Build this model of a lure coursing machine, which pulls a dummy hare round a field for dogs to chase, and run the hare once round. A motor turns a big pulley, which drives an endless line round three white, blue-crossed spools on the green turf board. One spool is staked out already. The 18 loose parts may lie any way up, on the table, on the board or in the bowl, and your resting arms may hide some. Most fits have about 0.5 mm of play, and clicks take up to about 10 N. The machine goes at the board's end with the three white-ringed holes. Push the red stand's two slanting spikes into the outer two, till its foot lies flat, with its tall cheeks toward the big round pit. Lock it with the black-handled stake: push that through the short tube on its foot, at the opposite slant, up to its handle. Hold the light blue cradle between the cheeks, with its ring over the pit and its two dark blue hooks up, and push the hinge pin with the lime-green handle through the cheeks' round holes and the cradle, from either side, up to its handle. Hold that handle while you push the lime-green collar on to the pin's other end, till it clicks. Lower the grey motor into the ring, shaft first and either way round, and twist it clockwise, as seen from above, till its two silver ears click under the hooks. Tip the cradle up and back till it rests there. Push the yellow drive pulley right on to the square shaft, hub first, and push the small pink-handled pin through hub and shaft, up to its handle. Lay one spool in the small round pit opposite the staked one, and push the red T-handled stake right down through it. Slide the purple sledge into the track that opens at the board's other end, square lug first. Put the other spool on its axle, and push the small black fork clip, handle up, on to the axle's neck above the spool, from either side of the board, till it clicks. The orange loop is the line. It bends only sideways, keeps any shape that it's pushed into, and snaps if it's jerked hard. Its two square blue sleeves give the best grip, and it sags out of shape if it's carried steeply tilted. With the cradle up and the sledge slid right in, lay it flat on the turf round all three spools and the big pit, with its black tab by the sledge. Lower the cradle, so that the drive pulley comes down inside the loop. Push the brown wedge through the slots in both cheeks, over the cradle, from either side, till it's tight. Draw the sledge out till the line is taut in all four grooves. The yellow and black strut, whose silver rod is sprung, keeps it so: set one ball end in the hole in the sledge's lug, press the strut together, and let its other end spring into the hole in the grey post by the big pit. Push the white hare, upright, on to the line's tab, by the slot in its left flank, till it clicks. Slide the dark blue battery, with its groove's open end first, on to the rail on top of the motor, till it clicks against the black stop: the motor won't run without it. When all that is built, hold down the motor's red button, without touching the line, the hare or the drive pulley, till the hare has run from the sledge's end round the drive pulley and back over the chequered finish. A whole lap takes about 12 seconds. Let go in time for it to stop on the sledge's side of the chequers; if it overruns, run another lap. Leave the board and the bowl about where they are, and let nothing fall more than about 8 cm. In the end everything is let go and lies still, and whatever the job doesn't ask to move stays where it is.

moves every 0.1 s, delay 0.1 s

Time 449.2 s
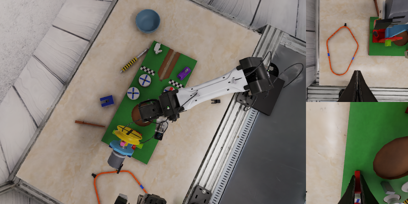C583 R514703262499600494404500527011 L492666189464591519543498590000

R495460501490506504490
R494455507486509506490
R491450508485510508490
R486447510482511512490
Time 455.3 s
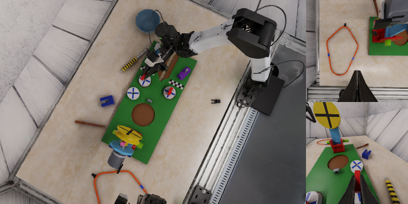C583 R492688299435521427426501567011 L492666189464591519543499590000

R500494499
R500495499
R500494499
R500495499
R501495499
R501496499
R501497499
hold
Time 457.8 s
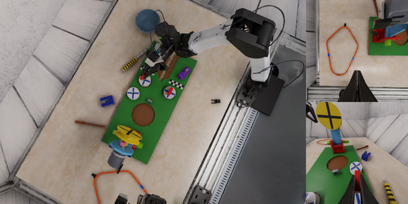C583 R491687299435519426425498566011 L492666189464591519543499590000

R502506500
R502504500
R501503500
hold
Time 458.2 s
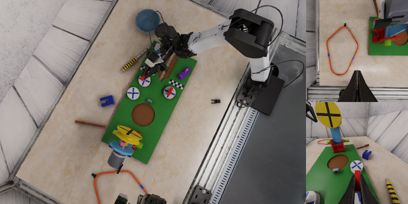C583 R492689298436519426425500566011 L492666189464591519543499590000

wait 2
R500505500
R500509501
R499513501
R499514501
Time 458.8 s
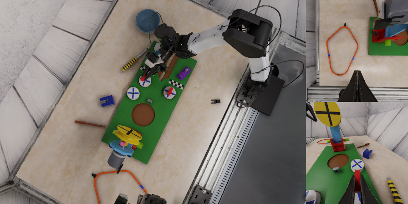C583 R492691298436520426425502566011 L492666189464591519543499590000

R499514501
R500515501501501501490
R501512500
R502512500500502498490
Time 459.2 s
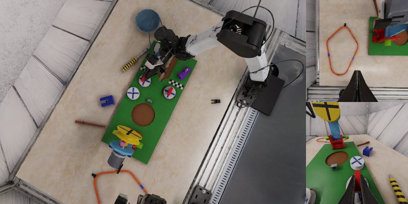C583 R492696298436520426425501566011 L492666189464591519543499590000

R502512501500502496490
R503515501499502494490
R503515501499502494490
R503518501499503492490
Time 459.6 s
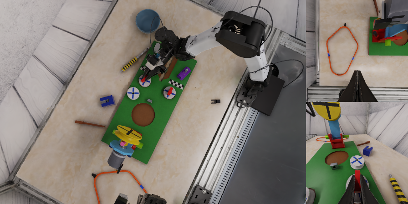C583 R492696298436519426425500566011 L492666189464591519543499590000

R504520501498503491490
R505522501498503490490
R506522501498503490490
R506522501498503490490
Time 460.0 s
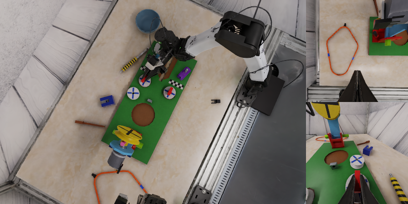C583 R492697298435520426425500566011 L492666189464591519543499590000

R506522501498503490490
R506521501498503490490
R506521501498503490490
R505521501498503491490
R505521501498503491490
R505521501498503491490
R505520501498503491490
R507527501498504488490
R509533501497505485490
R510537501497505483490
R511539500496505482490
R513542500496505481490
R514544500496506480490
R515547500496506479490
R516550500495506477490
R517553500495506476490
R517553499495506476490
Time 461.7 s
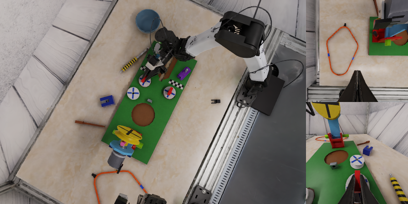C583 R492697298435520426425499566011 L492666189464591519543499590000

R517553500495507476490
R517553500495507476490
R517553500495506476490
R517553500495506475490
R517553499495506475490
R517553499495506475490
R517553500495506475490
R517553500495506475490
R512538499496504483490
R508524499498502490490
R504512500499501495490
R500501500500500500490
R500502501500501499518
R500503501500501498518
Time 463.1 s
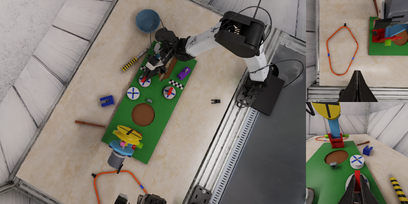C583 R492697298435519426425499566012 L492666189464591519543499590000

R500503501500501498515
R498498501
R497495502501501503500
R497495502501501503500
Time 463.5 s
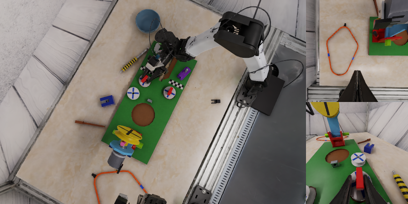C583 R493699298436521426425503566028 L492666189464591519543499590000

R497495502502500503500
R497495502501500503500
R497495501
R497495502
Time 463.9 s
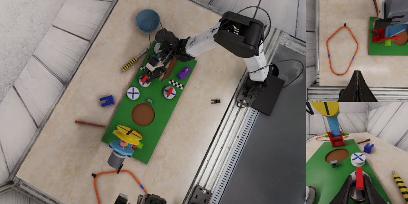C583 R493699298436521426425502566028 L492666189464591519543499590000

R497495501
R498496501
R498496501
R498497501
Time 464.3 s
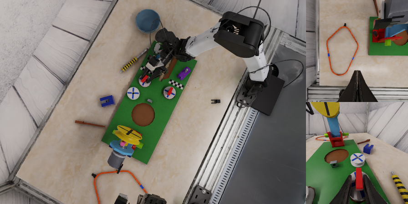C583 R493699298435521427425501566028 L492666189464591519543499590000

R498497501
R498497500
hold
hold
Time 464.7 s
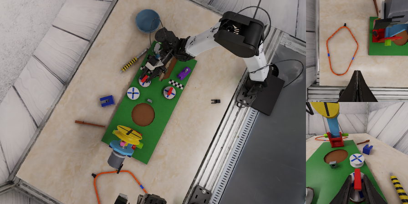C583 R492698299435520427425500566028 L492666189464591519543499590000

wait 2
R508492503502503494500
R515485507504506488500
R525476509509509484500
R534469510513511483500
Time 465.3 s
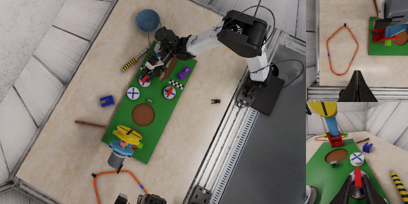C583 R493696300434525429427504569028 L492666189464591519543499590000

R540481506516510480500
R544498504516509476500
R546512503517508473500
R549517501517506471500
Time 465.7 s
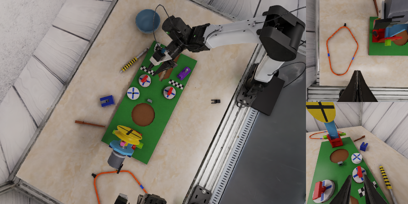C583 R500684303431540439434501575028 L492666189464591519543499590000

R549513501518504472506
R547507501519502474506
R544501501520499476507
R543497502521498477500
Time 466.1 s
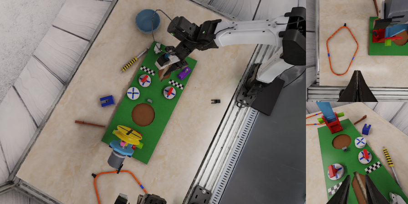C583 R512687304442567453440504580034 L492666189464591519543499590000

R543496502521496477506
R544496502521495477500
R544496503520494477500
R543496503520494478500
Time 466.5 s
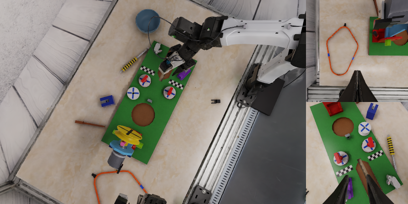C583 R520685305458584467439501579040 L492666189464591519543499590000

R535497503515495483500
R532499502514494484500
R530501502514493485500
R524500500512493488500
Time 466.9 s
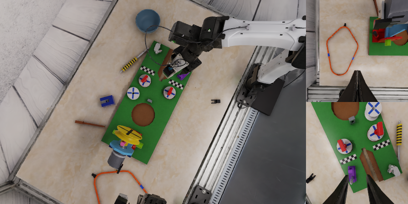C583 R528685306473594478436499576040 L492666189464591519543499590000

R520504499509494490500
R518506500506495491500
R516508499505496492500
R515510497504495492500
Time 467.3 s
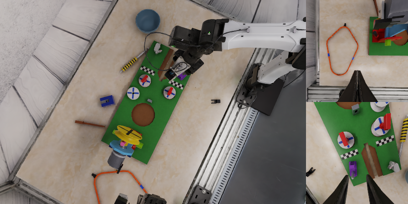C583 R530686306479597485433497574040 L492666189464591519543499590000

R515512496504495492500
R515512496503496492500
R515511497502497492500
R515510497501497493500
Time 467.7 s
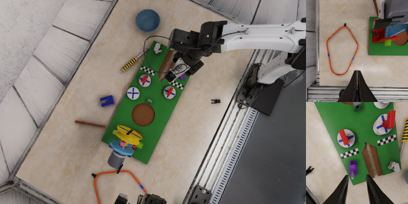C583 R530687306481598488431496572040 L492666189464591519543499590000

R515509497501497493500
R514508496501497493500
R515508496500497493500
R513508497500498494500
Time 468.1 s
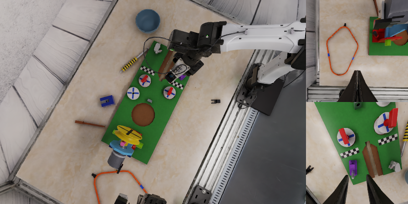C583 R531687306483598489431496572040 L492666189464591519543499590000

R510506498500499496500
R505502499
hold
hold
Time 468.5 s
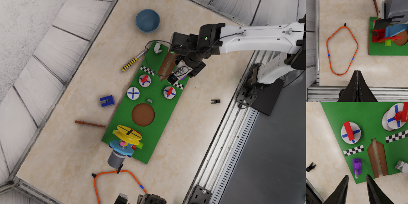C583 R534689305488599489429500571040 L492666189464591519543499590000

hold
hold
R496509499
R494517498
R493519498500500502500
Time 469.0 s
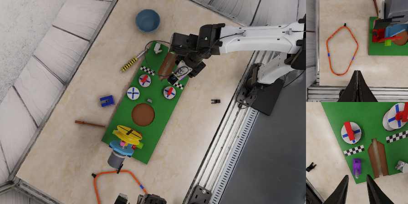C583 R534690305488599489429500571040 L492666189464591519543499590000

R493519498
R493515499500500502500
R493513499
R494513499
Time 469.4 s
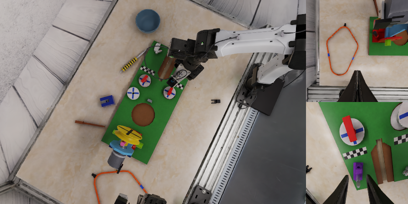C583 R534696304489599488428500570040 L492666189464591519543499590000

R496511499
R496510499
R496510499500501501500
R496511499
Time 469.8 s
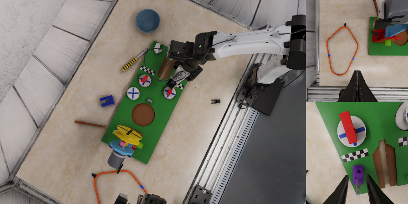C583 R534699304489599488428500569040 L492666189464591519543499590000

R497509499
R497505500
R496502500
R496501500
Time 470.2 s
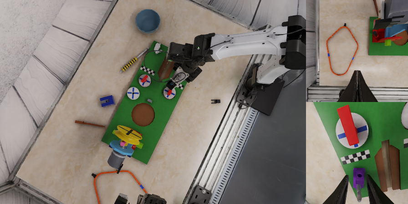C583 R534701303490599488428501569040 L492666189464591519543499590000

R497501500
R497501501
R498501501
R499501501
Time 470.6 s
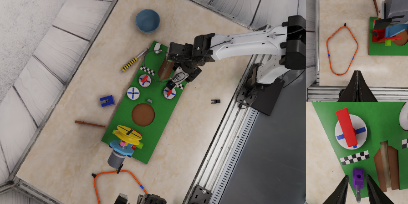C583 R533701303489599488428500569040 L492666189464591519543499590000

R499501500
hold
hold
R501500500499500499460
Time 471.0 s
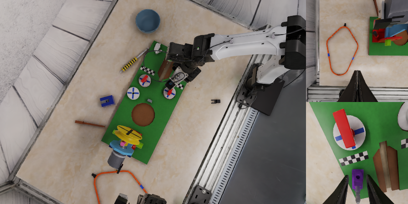C583 R533701303488599488429500570040 L492666189464591519543499590000

R501500500499500499460
R501500500500500500482
R501500500499500500486
R501500500499500499486
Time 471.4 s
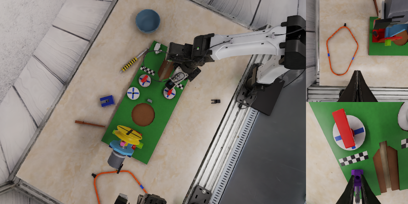C583 R533701303488599488429500570015 L492666189464591519543499590000

R501500500499500500486
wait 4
R505485499499498498490
R508471499499496496490 L501500500499501500500
R508470500499496496490
R497464511501494501490
R492463520501493503490
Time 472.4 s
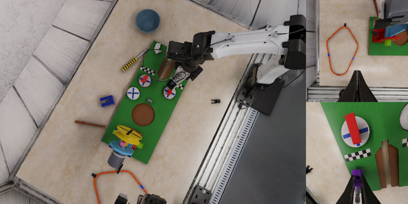C583 R535698303493599487427504569015 L492666189464591519543499590000

R488459528502491505490
R487471535502490505490
R492488539502488502490
R495501542501487500490
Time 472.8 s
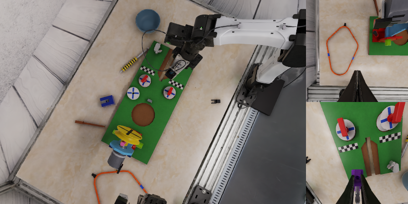C583 R531687313489599488423500564015 L493666189464591519544499590000

R496501529501489500490
R495503528501489502490
R496505530502489503490
R495509537502489503490
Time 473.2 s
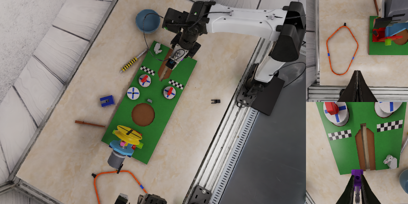C583 R531691323492599486419502558015 L493666189464591519544499590000

R495506531502492503490
R494508530502492504490
R494509530502492505490
R494512532502492505490
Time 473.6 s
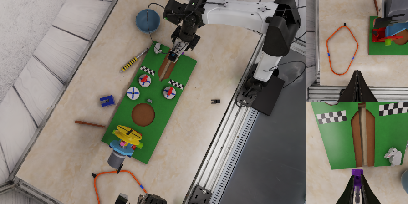C583 R533696332494599485415503553015 L493666189464591519544499590000

R494510529502494504490
R493509523502494504490
R491508516502494504490
R491508513502495504490
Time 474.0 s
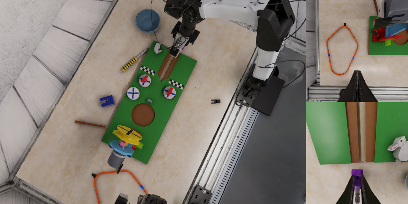C583 R534701339494599484413503550015 L493666189464591519544499590000

R491508512502496503490
R493504510502498503490
R493500505502498503490
R492498501502498503490
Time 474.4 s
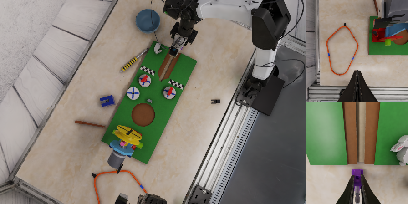C583 R533705341494598484412503547015 L493666189464591519544499590000

R491498497501498502490
R492498495
R492499493
R493499494
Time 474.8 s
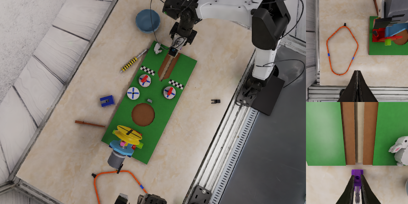C583 R532705341493598484411501546015 L493666189464591519544499590000

R494499497
R496499499
R497499499
R497499499
R497499499
R497499499
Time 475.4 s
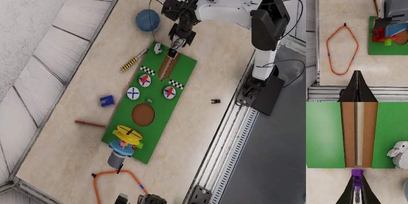C583 R531705340493598484411501545015 L493666189464591519544499590000

R498499500
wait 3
R498499498501499500490
R497499496
R497499495
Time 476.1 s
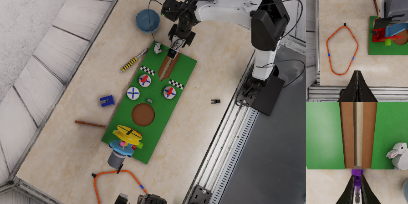C583 R530705339493598484411501545015 L493666189464591519544499590000

R498499497
hold
hold
hold
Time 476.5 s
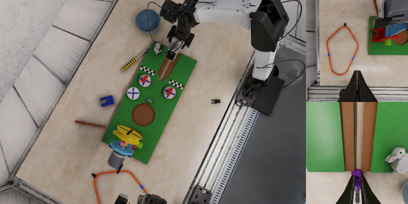C583 R529705338493599484410501545015 L493666189464591519544499590000

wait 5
R500500499
R498499497
R497499495
R497499494
R497499494
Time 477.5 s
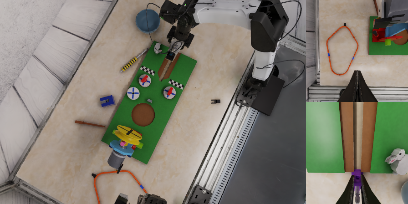C583 R529705337493599485411501545015 L493666189464591519544499590000

R496499492
R496499492
R496499492
R496499492
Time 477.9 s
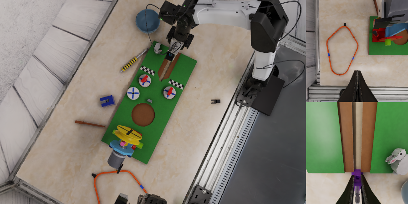C583 R529705337494599487411501546015 L493666189464591519544499590000

R497499492
R497499492
R497499493
R497499493
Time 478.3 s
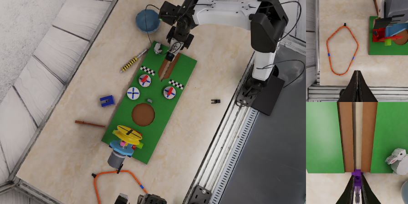C583 R529705337494599487411501546015 L493666189464591519544499590000

R497499493498499502490
R497498493
R498496493
R497495493497499502490
R497493493497499502490
R497494493497500502490
R497494493497500502490
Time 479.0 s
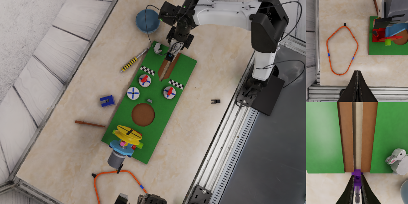C583 R529705337494599488411500545015 L493666189464591519544499590000

R498494494
R500495500
R503495506
R503495507
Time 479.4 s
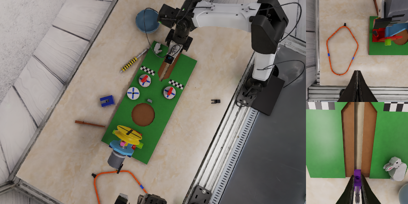C583 R527705333493599485410500544015 L493666189464591519544499590000

R502496505
R502496505
R502496505
R502496505
R502496504
R502496504
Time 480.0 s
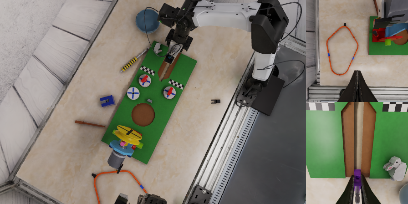C583 R527704333492598484410500544015 L493666189464591519544499590000

R502496504
R502496504
R500499502502500499509
R499502500
R499502500
R497502497
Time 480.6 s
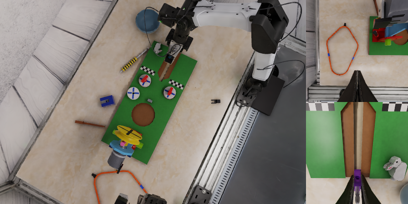C583 R527704333492598484411501545015 L493666189464591519544499590000

R496502494
R496502494
R495501492
R494501490
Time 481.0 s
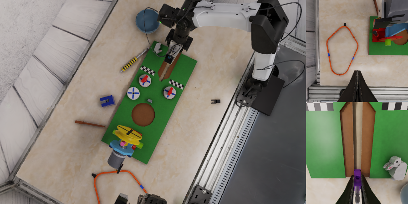C583 R527705333493599484411501546015 L493666189464591519544499590000

R494501490
R494501490
R494501490
R494501490500497501500
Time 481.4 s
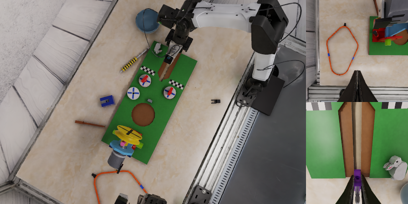C583 R527705333494599486412501547015 L493666189464591519544499590000

R495501491499497501500
R495501492498498502500
R496501494
R496501495
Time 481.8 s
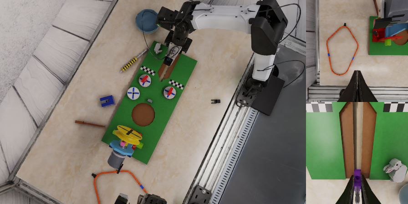C583 R527705332494599487411501545015 L493666189464591519544499590000

R497501495
R497501496
R499502498499500501490
R501503501501500499490
R502503503502500499520
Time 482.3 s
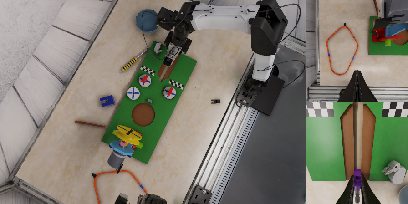C583 R526705331494599486411501545015 L493666189464591519544499590000

R503503505502500499520
R503503506502501498515
R505506509503501497500
R506509511504501496500
